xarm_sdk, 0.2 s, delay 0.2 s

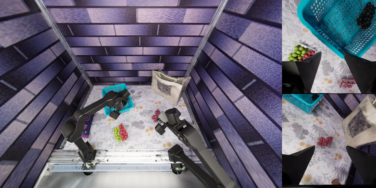R 208 -229 215, 68 14 -72, 59 -69 42, 86. L 306 103 147, 20 6 -98, 89 -43 16, 59. Camera -52 -69 795, 64 0 -77, 1 -100 0
right.set_servo_cartesian([208.5, -228.8, 214.6, 149.8, -33.7, 58.1])
right.set_gripper_position(849)
left.set_servo_cartesian([305.5, 102.6, 146.9, 170.7, -8.0, 65.2])
left.set_gripper_position(579)

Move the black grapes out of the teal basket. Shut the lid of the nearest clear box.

right.set_servo_cartesian([173.0, -139.7, 139.3, 140.0, -24.0, 94.2])
right.set_gripper_position(850)
left.set_servo_cartesian([422.9, 129.1, 130.5, 160.1, -4.0, 70.6])
left.set_gripper_position(578)
